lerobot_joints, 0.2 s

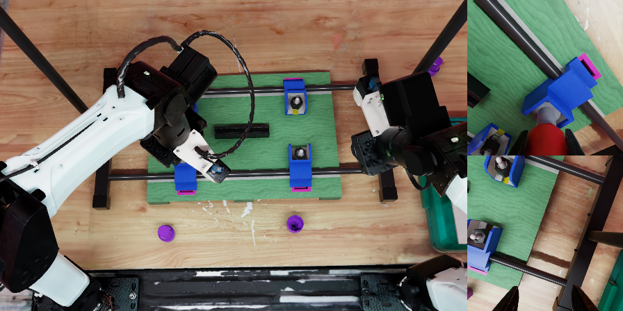R joints 21 67 52 -53 0 0, 248 -215 133, 36 13 -92, 34 -94 0, 49. L joints -36 100 77 -66 -1 96, 261 122 93, 1 0 -100, -76 66 -1, 30. Camera -7 3 846, 32 3 -95, -1 -100 -3
{"right_j1.pos": 20.9, "right_j2.pos": 67.0, "right_j3.pos": 52.4, "right_j4.pos": -52.8, "right_j5.pos": 0.0, "right_j6.pos": 0.0, "right_grip.pos": 53, "left_j1.pos": -36.0, "left_j2.pos": 100.2, "left_j3.pos": 77.0, "left_j4.pos": -66.0, "left_j5.pos": -0.8, "left_j6.pos": 95.7, "left_grip.pos": 32}

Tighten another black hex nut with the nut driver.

{"right_j1.pos": 20.9, "right_j2.pos": 67.0, "right_j3.pos": 52.4, "right_j4.pos": -52.8, "right_j5.pos": 0.0, "right_j6.pos": 0.0, "right_grip.pos": 53, "left_j1.pos": -36.0, "left_j2.pos": 100.1, "left_j3.pos": 77.6, "left_j4.pos": -67.1, "left_j5.pos": -1.0, "left_j6.pos": 92.6, "left_grip.pos": 19}
